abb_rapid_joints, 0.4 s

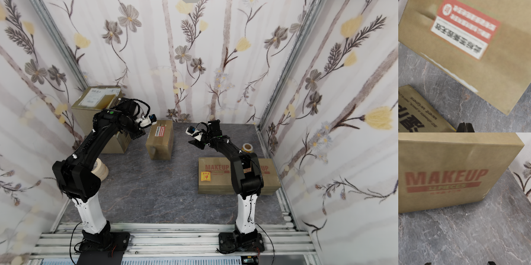R joints 14 115 85 -10 -39 -47, 487 -66 151, 41 76 -51, 91 -31 27, 41. L joints -12 110 116 -66 5 49, 456 194 240, 46 -17 -87, -82 -47 -33, 0. Camera -111 -86 883, 67 -2 -75, 0 -100 3
T_ROB_R: MoveAbsJ [14.3,115.5,85.0,-10.2,-38.9,-46.8], vmax, fine, tool0;
T_ROB_R: g_MoveTo 41.1;
T_ROB_L: MoveAbsJ [-11.8,110.3,116.0,-66.4,5.2,49.4], vmax, fine, tool0;
T_ROB_L: g_MoveTo 0.0;

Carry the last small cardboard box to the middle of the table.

T_ROB_R: MoveAbsJ [14.2,116.1,86.0,-9.9,-39.5,-48.1], vmax, fine, tool0;
T_ROB_R: g_MoveTo 42.2;
T_ROB_L: MoveAbsJ [-11.0,110.2,115.1,-67.0,6.0,50.5], vmax, fine, tool0;
